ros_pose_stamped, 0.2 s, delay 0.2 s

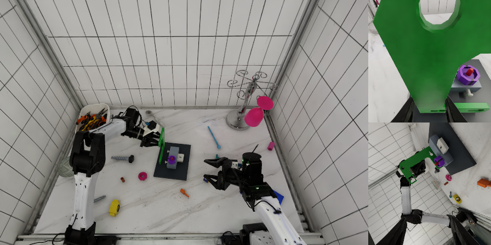R 239 -154 178, 46 82 -34, -59 0 -81, 61. L 438 56 91, -11 -90 -41, -99 12 -1, 37. Camera -126 -65 893, 65 0 -76, 0 -100 -1
right_pose: {position: {x: 0.2389, y: -0.1537, z: 0.1780}, orientation: {x: -0.709, y: 0.410, z: 0.004, w: 0.574}}
right_gripper: {position: 0.0613}
left_pose: {position: {x: 0.4383, y: 0.0563, z: 0.0908}, orientation: {x: 0.555, y: -0.632, z: 0.361, w: 0.403}}
left_gripper: {position: 0.0374}

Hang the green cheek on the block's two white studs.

right_pose: {position: {x: 0.2388, y: -0.1537, z: 0.1778}, orientation: {x: -0.709, y: 0.410, z: 0.004, w: 0.574}}
right_gripper: {position: 0.0622}
left_pose: {position: {x: 0.4387, y: 0.0500, z: 0.0860}, orientation: {x: 0.539, y: -0.621, z: 0.374, w: 0.429}}
left_gripper: {position: 0.0000}
